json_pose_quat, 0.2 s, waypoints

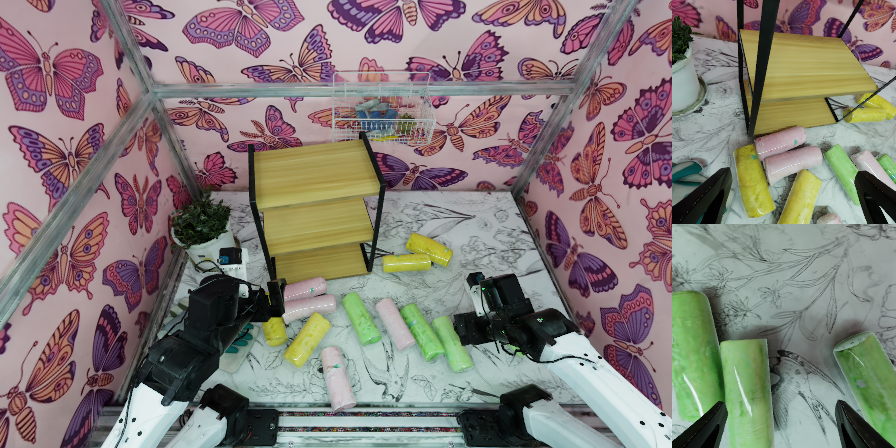R 201 -253 100, 44 7 -90, 18 -98 2, 79. L 221 231 256, 84 -22 -50, -11 -96 25, 89. Camera -129 66 867, 64 1 -77, 0 -100 -1
{"right": {"position": [0.201, -0.253, 0.100], "rotation": [0.013, -0.969, -0.092, -0.227], "gripper": 0.079}, "left": {"position": [0.221, 0.231, 0.256], "rotation": [0.137, 0.865, 0.014, 0.483], "gripper": 0.089}}

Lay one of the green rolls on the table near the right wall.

{"right": {"position": [0.158, -0.244, 0.104], "rotation": [0.014, -0.982, -0.115, -0.147], "gripper": 0.078}}
